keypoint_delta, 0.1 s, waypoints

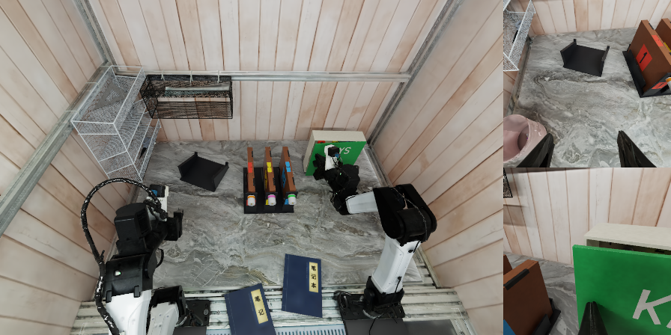R 279 715 628, -32 6 94, 95 0 33, 0. L -226 615 320, 5 57 82, 100 0 -6, 60. Camera 878, 1 78 62, 100 -1 0

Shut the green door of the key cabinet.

R498500511501504500501504500 L500500500500498501500499501
